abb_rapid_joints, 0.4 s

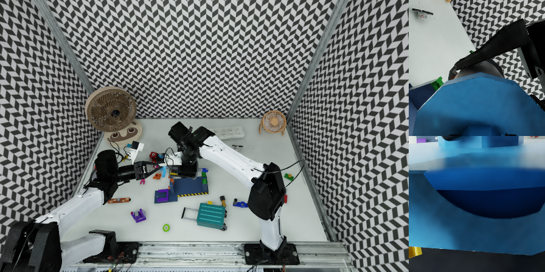R joints 48 110 107 -68 -7 -45, 277 37 190, 10 32 -94, 99 6 13, 72. L joints -5 67 27 18 63 -36, 268 131 216, 33 -93 -16, -48 -31 82, 27. Camera -114 -60 871, 64 1 -77, 1 -100 -1
T_ROB_R: MoveAbsJ [47.9,109.9,106.8,-67.7,-7.3,-45.5], vmax, fine, tool0;
T_ROB_R: g_MoveTo 71.7;
T_ROB_L: MoveAbsJ [-5.1,66.9,27.2,18.2,63.5,-36.0], vmax, fine, tool0;
T_ROB_L: g_MoveTo 26.6;

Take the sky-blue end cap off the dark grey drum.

T_ROB_R: MoveAbsJ [47.8,109.7,106.4,-68.8,-6.2,-45.3], vmax, fine, tool0;
T_ROB_R: g_MoveTo 57.1;
T_ROB_L: MoveAbsJ [-1.5,65.9,28.2,12.6,66.1,-33.8], vmax, fine, tool0;
T_ROB_L: g_MoveTo 12.3;
